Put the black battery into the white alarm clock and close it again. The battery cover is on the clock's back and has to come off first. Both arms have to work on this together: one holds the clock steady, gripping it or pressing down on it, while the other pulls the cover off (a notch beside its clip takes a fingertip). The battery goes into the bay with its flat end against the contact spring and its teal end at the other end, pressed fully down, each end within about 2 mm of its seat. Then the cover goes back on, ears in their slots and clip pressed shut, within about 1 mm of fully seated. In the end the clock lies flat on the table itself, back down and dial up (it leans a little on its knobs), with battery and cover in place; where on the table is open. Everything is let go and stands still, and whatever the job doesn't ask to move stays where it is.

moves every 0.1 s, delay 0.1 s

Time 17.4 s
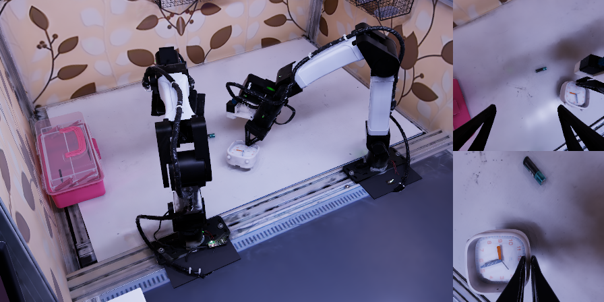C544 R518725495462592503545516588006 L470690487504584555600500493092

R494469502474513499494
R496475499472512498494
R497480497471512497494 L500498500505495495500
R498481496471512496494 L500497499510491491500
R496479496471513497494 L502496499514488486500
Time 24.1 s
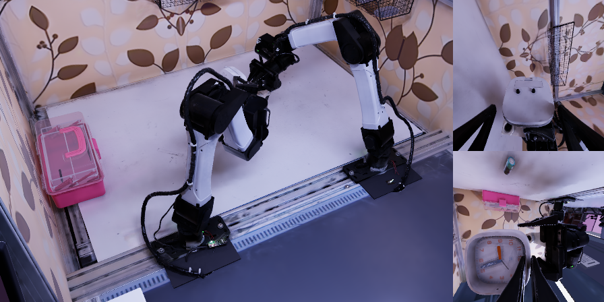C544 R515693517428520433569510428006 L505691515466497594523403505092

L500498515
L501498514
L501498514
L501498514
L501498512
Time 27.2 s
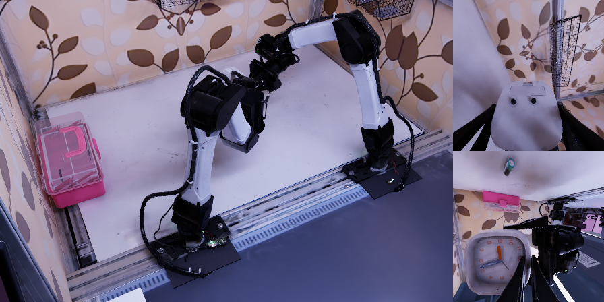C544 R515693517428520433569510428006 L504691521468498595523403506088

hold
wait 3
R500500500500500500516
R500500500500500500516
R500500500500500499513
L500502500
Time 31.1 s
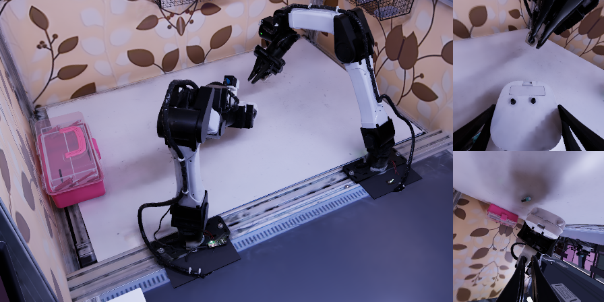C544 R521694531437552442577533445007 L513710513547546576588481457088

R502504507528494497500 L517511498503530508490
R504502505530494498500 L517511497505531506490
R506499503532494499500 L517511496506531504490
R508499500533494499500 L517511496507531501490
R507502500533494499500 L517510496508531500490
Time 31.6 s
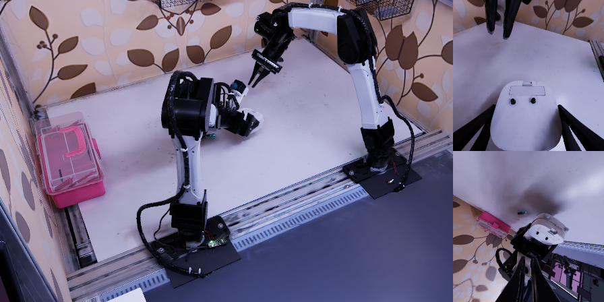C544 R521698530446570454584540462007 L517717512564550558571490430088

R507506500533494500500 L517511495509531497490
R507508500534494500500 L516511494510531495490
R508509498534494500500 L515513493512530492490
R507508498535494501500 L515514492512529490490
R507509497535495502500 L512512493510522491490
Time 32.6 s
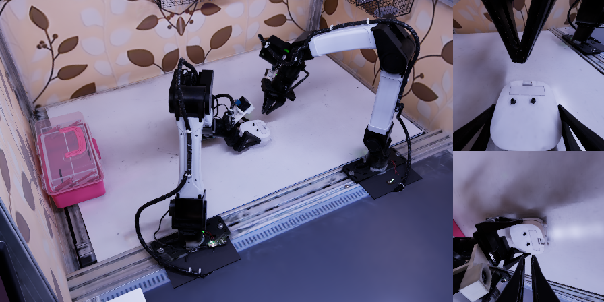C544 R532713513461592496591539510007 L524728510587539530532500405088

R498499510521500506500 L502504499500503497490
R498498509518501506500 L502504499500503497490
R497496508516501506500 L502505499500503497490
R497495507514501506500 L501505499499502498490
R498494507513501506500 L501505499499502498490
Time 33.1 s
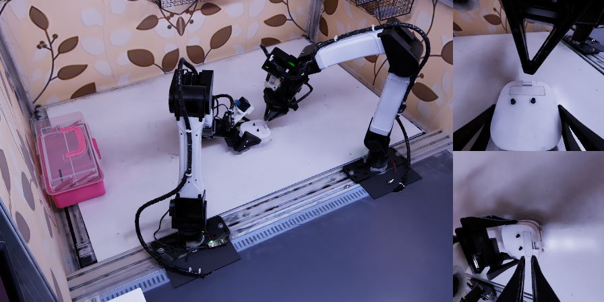C544 R533718512461592510591536520007 L524728510588538529531502405088

R498494507512501506500 L501506499498502498490
R499495506512501506500 L501506499498502498490
R497493507510501506500 L501506499
R497491508509501506500 L500506499
R495489510507502506500 L500506498
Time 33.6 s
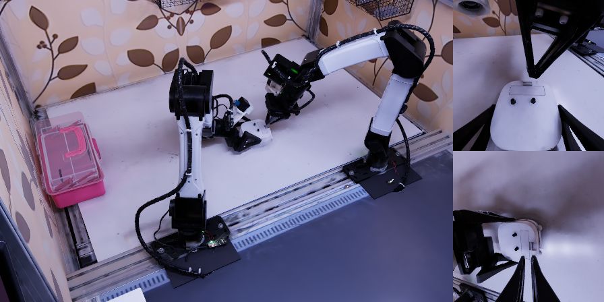C544 R535720510461591516591534524007 L524728510589535528529501404088

R496489509507502506500 L499506498
R496490508506502505500 L499506499
R496490507506502505500 L499506498
R496491506505501505500 L499506499
R498495504503501503500 L499506499
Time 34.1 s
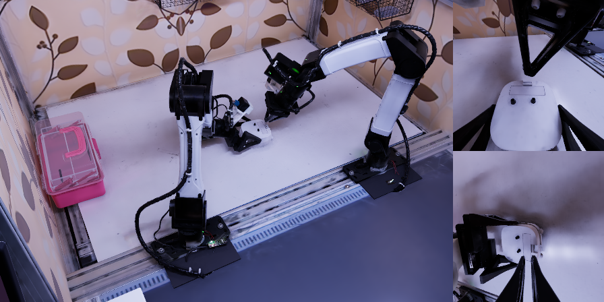C544 R534718512459589520590536524007 L524728510590535527529501404088

R499498502 L499505499
L499505499
L499505499
L499505498
L499505498
L499505498
R501506499 L499505498
R501511499500500500500 L499504498
R501514499 L499504498
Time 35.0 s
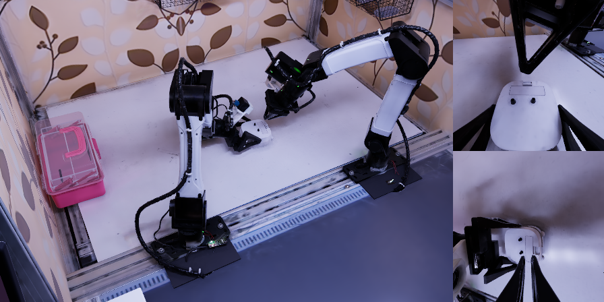C544 R533717513457588523589537525007 L524728510590535527529501404088

R500513500501500501500 L499504498
R498511501 L499505498
R497511501 L499504499
R497511501 L499504499
R497511501 L499504499
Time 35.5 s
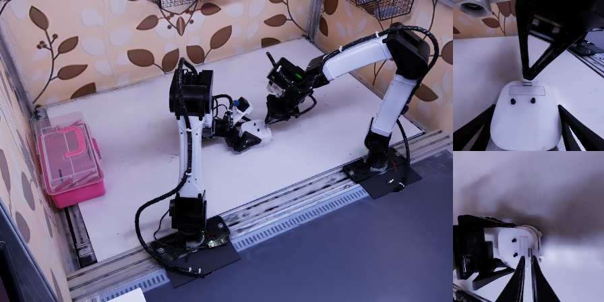C544 R534721512456587523589538525007 L524728510590535527529501404088

R498510501 L499504499
R499508501 L499504499
R499506500 L500504499
R500506500 L500504499
R500506500 L499504499
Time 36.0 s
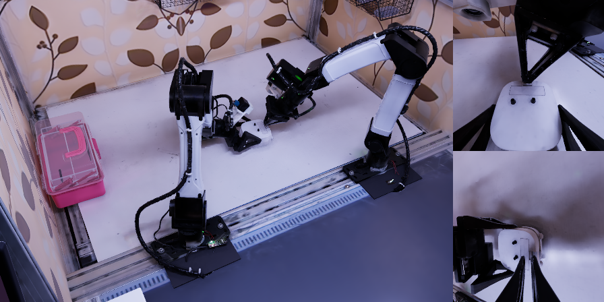C544 R533722513455586524588539525007 L524728510590535527529501404088

R501507500 L499504499
R501506500 L499504499
R501504500 L499504499
L499504499
L499504499
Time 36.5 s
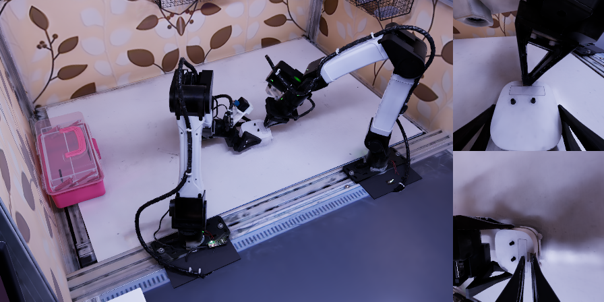C544 R534724513456587523589538525007 L524728510590535527529501404088

L499504499
L499504499
L499504499
R500503500 L499504499
R499505500 L499504499
R499508500 L499504499
R499508500 L499504499
R499504501 L499504499
R499503500 L499504499
R500503499 L499504499
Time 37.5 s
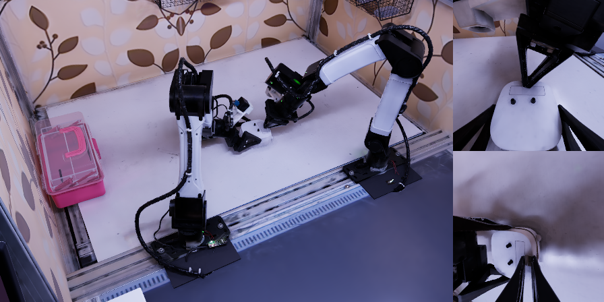C544 R534726513457587524589538525007 L524728510590535527529500404088

R500503499 L499503499
R500503499 L499503499
R500503499 L499503499
R500503499 L499503499
R500503499 L500503499
R500502499 L500503498
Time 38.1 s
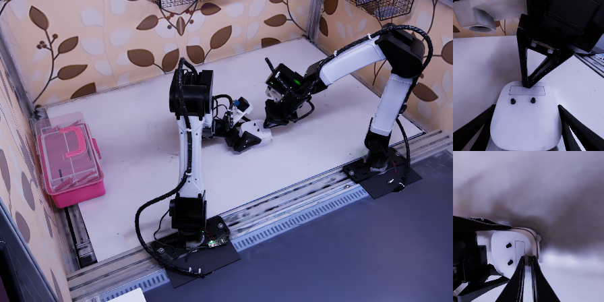C544 R534726513456587524589538525007 L524729510590535527529500404088

R500502499 L500503499
R500502499 L499503499
R500502499 L499503498
L499503498
R500502499 L500503498
L500503498
L500503498
R500501499499499500495 L499503498
R500501499499499500495 L499503498
R501502499 L499503498
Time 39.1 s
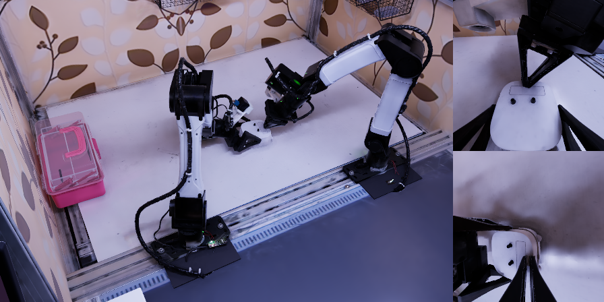C544 R533726513456586524589538525001 L524729510589535527529499404088

R501502499 L500503498
R501502498 L500503498
R501501499 L500503498
R501501499 L499503498
R501501499 L499503498
R501502499 L499503498
R501501499 L500503498
R501501499 L500503498
R501501499 L500503498
R501501499 L499503498
R501501499 L499503498
R501501498 L499503498
R501501498 L500503498
R501502498 L500503498
L500503498
L499503498
R500499499 L499503498
R500497500 L499503498
R500495500 L500503498
R500493500 L500503498
R500492499 L500503498
R499490499 L499503498
R499481498 L499503498
R499472498 L499503498
R499473499 L500503498
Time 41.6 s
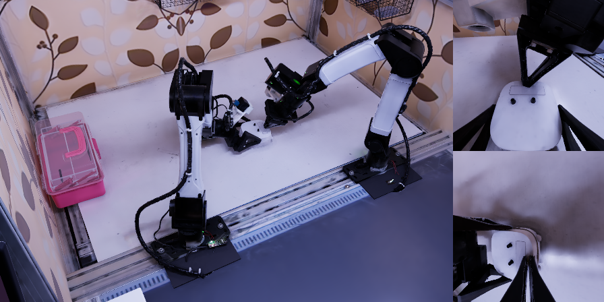C544 R533726513457587524589537526001 L524729510590535527529500404088

R500476500 L500503498
R499479500 L499503499
R499480500501500503500 L499503499
R499480500501500503500 L499503499
R499480500501500503500 L499503499
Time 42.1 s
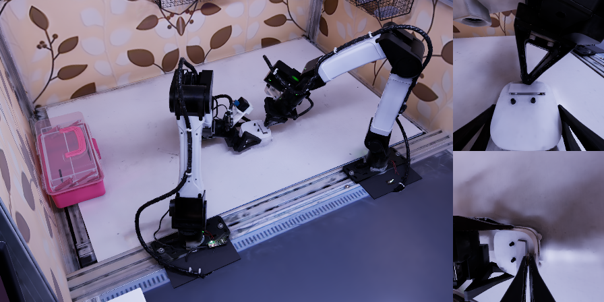C544 R534724513458588523590536525001 L524729510590535527529500404088

R498483501501500503500 L499503499
R496487503502500503500 L499503499
R496492504502500503500 L500503499
R497496503 L500503499
R497497503 L500503499
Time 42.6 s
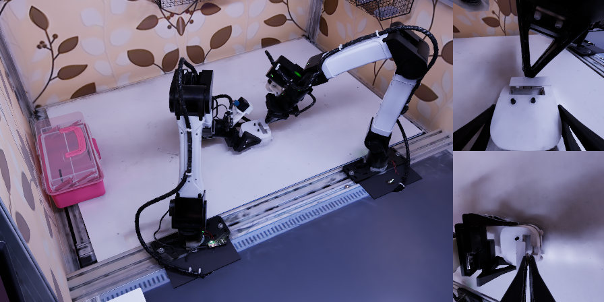C544 R534720512457588522589538526001 L524729510590535527529500404088

R497498502 L499503499
R497498503 L499503499
R497498502 L499503499
R498498502 L499503499
R498499501 L499503499
L499503499
L500503499
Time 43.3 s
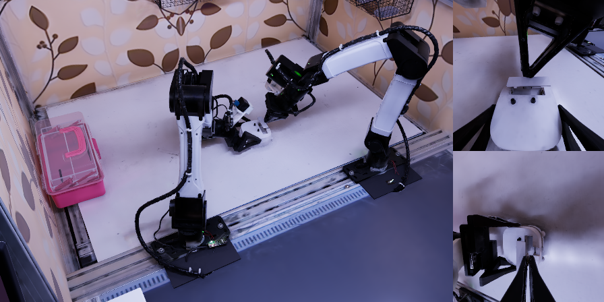C544 R533719512455587522588539526001 L524729510590535527529500404088

L500503499
L499503499
L499503499
L499503499
L500503499
L499503499
L499503499
R505495502 L499503499500499501514
R508490502 L500503499500500501505
R511485502 L499503499
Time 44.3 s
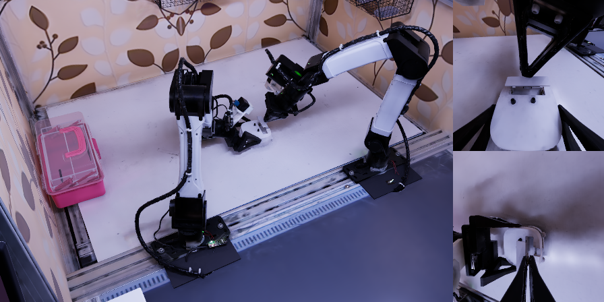C544 R533718513455586523588539526001 L524729510589535527529500404090

R512483502 L499502499
R522485502 L500496499
R532489501498500497500 L500491499
R542495498497499497500 L500484499
R547504493496498496500 L500476499
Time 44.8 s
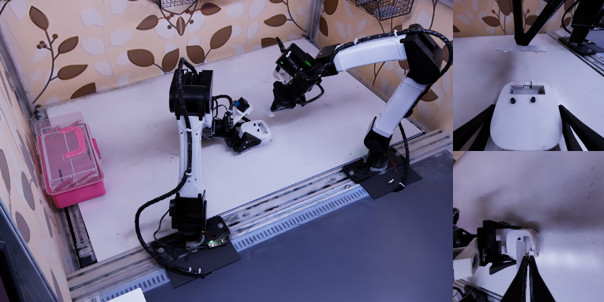C544 R539710516453584527588541526001 L524729510589536527529500404091

R549515489495497494500 L494465498
R547518488495497494500 L489454497
R545517488495496495500 L482452499500501504500
R545515489495496496500 L476450504501503510500
R531513489494496496500 L475452509502505515500
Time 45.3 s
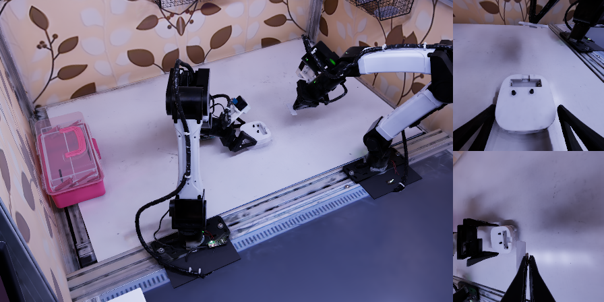C544 R557710517455584529589540524001 L519727508585546526532494405092

R516512487494495497500 L474457505501506517500
R504512486494495497500 L474466498498506519460
R502512487494496497500 L473471496497505519460
R502511489494497497500 L472473499498505520460
R502510489494497498500 L471476501498504520475
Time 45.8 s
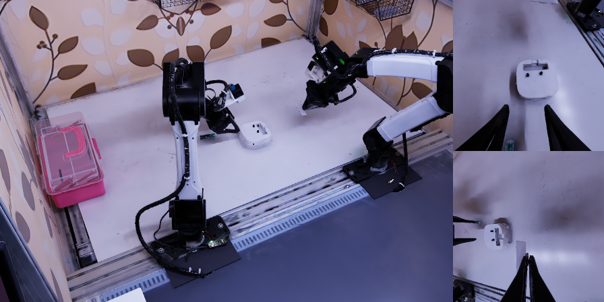C544 R563711517455585529589538525001 L507721510569570517527497404047

R502510491495498498500 L471482503498503520485
R502507493496498498500 L471488503497502520500
R501504497 L473490505497502518500
L476490507499501516500
L480488509501500513500
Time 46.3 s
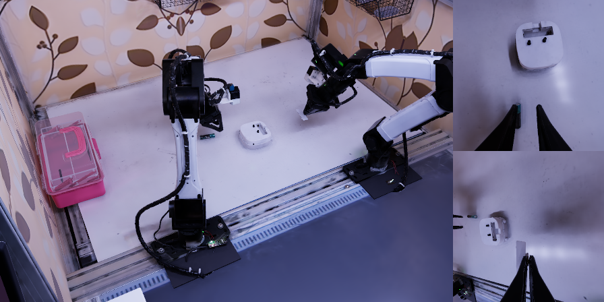C544 R564713514457587523589538525001 L495722509544590506522496402028

R499498501 L485486510503499509500
R500498502 L489484513505499506500
R500498502 L493483515506499504500
R499498501 L495483516506499503500
R499498501 L497483517507498502500
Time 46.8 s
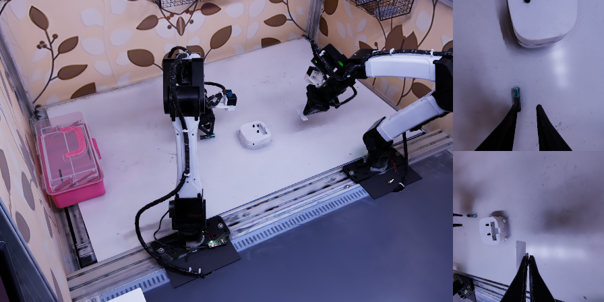C544 R564713514457587523589538525001 L488725507527596499519493402028

R499498502 L498483517507498501500
R499498501 L500483517507498500500
R499498501 L503481517508498498500
R499498501 L506480517508498496500
R499498501 L508479517509497495500
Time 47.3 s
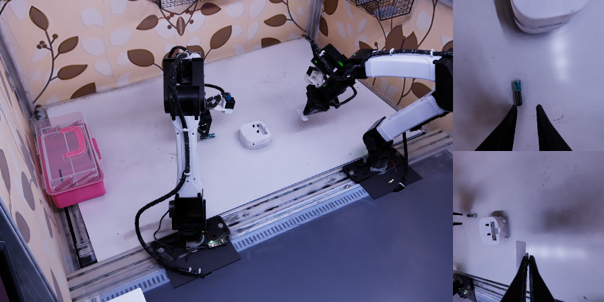C544 R564713514457587523589538525001 L484727507520598496519493402028

R499498501 L508479518509497495500
R499498501 L509479518509497494500
R499498501 L509479518509497494500
R499498501 L509480516508497494500
L509484512507497494500
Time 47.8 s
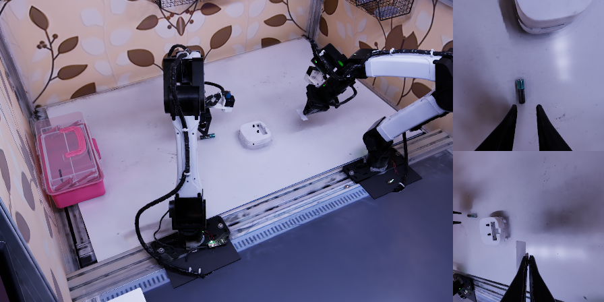C544 R563713514456587523589538525001 L484725509520598499519495402028

L507487508506498496500
L504489506505499497500
L502491504503499499500
L500496501
hold
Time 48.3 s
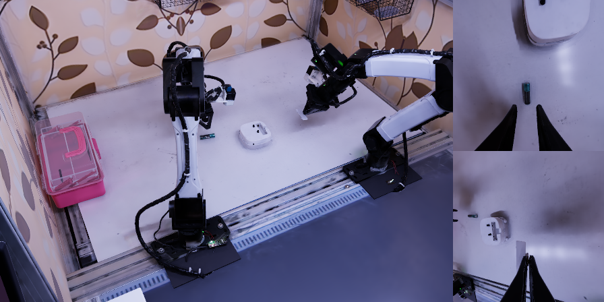C544 R563713514456587523589538526001 L486722511524597504521499402028

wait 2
L497512499500499500500
L495521498500497500500
L494528497500497501500
L493526497500496501500
L494522500500497501500
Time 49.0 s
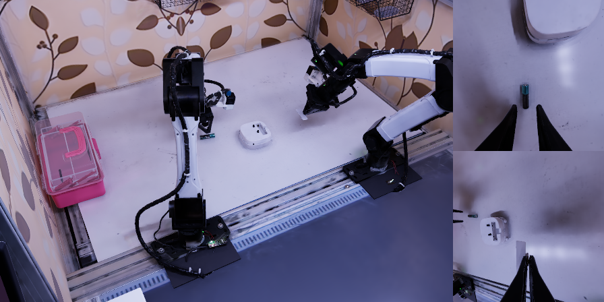C544 R563713514456587523589538526001 L486726510524597504523499403028

L495520501
L496519500
L496521498
L496521496
L496522495497499501500
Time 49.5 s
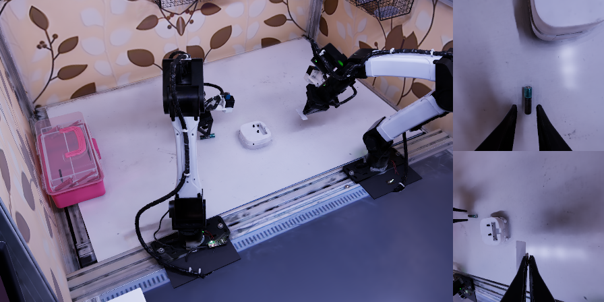C544 R563713514456587523589538526001 L485729512524597508524502403028

L496525494496499501500
L496523494496499501500
L496521495496499501500
L496520494495499501500
L496520493495499501500
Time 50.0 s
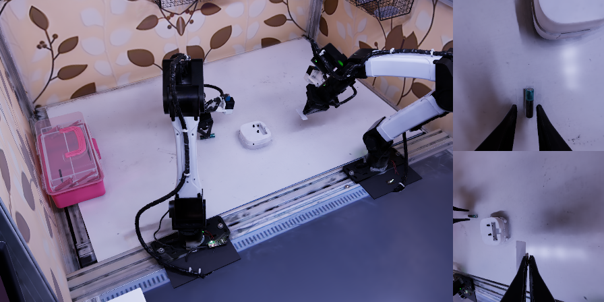C544 R563713514456587523589538526001 L485731512524597510525503403028

L496520492494499501500
L496519492494500501500
L496516492495500501500
L497510494497500501500
L498503498
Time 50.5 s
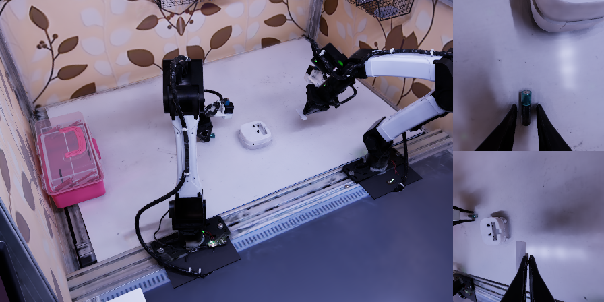C544 R563713514456587523589538526001 L485735511524597505525499403028

L498501499
L498501499
L498501499
L498501499
L498501499
L498501499
L498501499
L498501499
L498501499
hold
L499501499500500500472
L499501499500500500472
L500501496498500500487
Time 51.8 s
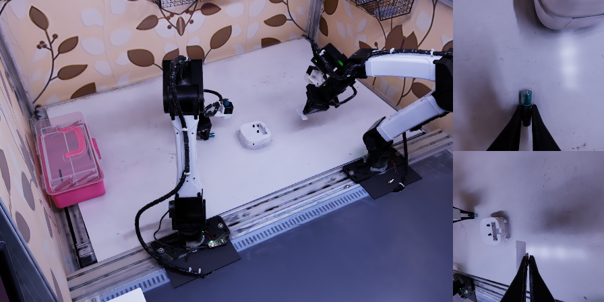C544 R563713514456587523589538526001 L484735512523597507525501403013

L501501496498500500487
L501501496498500500487
L501501496
L501501496
L501501496
L501501496
L501501496
L500501496
L501501496
L501501496
L500501497
L500501497
L501501497
L500501497
L500501497
L500488497
L501476497
L509467500500492500490
L518458510506484499490
L525453521512476500490
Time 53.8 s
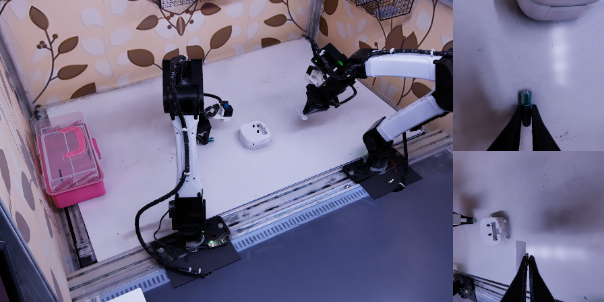C544 R563713514456587523589538526001 L484735505521598496529490405013

L531448527516473500490
L532452526516470499490
L530459526515469499490
L529464526515468498490
L529465528515467498490
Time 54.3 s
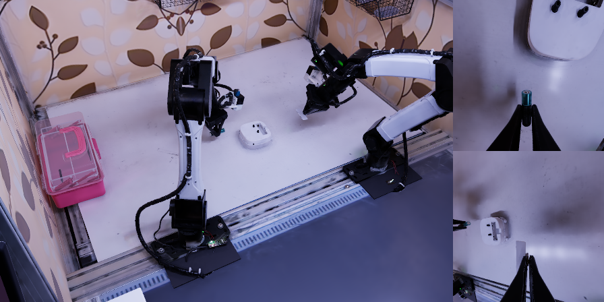C544 R563713514456587523589538526001 L494725504515599503555494417013

L530465529517467498490
L531465530518467498490
L532466531519467497490
L532467532519467497490
L532468533520466496490
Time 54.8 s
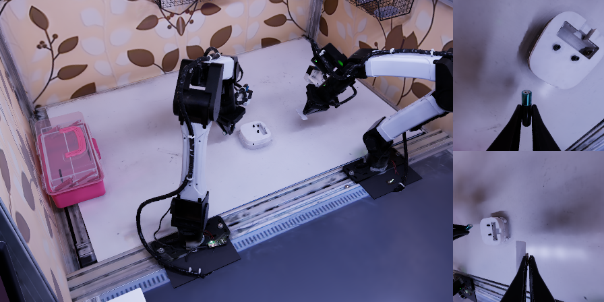C544 R563713514456587523589538526001 L503722503505600508580501441013

L533468534520466496490
L535469535521466496490
L536472535520467495490
L535479532518467495490
L534485529516467496490
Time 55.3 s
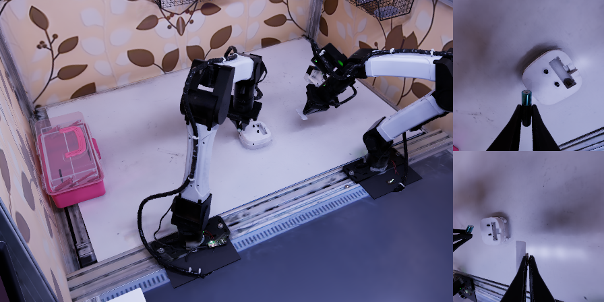C544 R563713514456587523589538526001 L514719504494598517597510476013

L532486527515468496490
L531485526515471495490
L527483525515475495490
L521482525514482494490
L520483524514485494490
